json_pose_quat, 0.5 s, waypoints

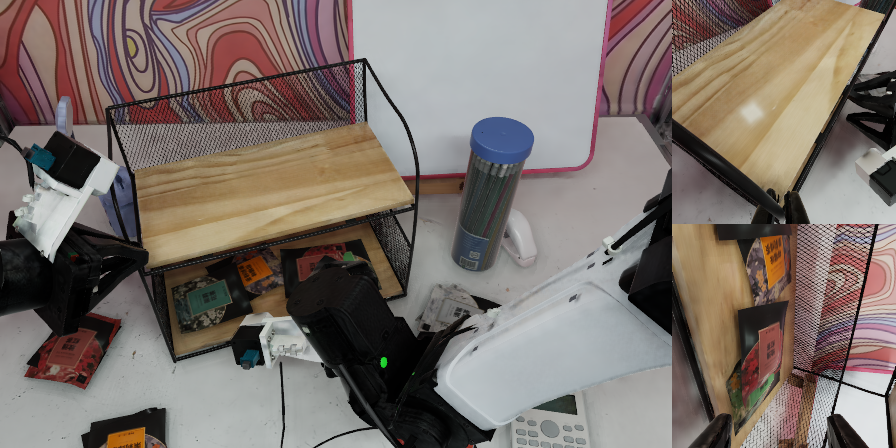R 318 3 75, 88 22 -43, 41 12 90, 53. L 275 187 188, 64 -58 -50, -67 -74 1, 4. Camera -65 -5 572, 70 1 -71, -1 -100 -2
{"right": {"position": [0.318, 0.003, 0.075], "rotation": [0.334, 0.513, 0.670, 0.420], "gripper": 0.053}, "left": {"position": [0.275, 0.187, 0.188], "rotation": [0.183, 0.810, -0.309, 0.463], "gripper": 0.004}}

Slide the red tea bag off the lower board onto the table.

{"right": {"position": [0.335, 0.018, 0.074], "rotation": [0.328, 0.489, 0.678, 0.441], "gripper": 0.052}, "left": {"rotation": [0.183, 0.811, -0.308, 0.463], "gripper": 0.001}}
